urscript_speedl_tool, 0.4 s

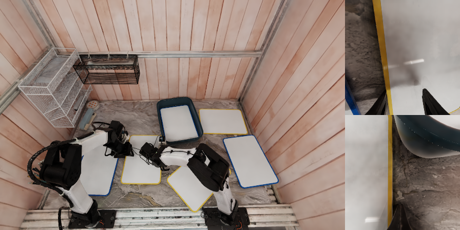R -53 867 403, 7 87 49, 100 -5 -4, 0. L -255 861 413, 31 95 1, 95 -31 0, 50. Camera 881, 0 77 64, 100 0 0

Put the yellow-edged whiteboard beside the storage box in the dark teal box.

speedl(in_tool([-0.002, 0.021, 0.001, 0.00, 0.00, 0.00]), a=5) # right
rq_move(255) # right
speedl(in_tool([-0.002, 0.016, -0.006, 0.01, -0.03, -0.02]), a=5) # left
rq_move(120) # left
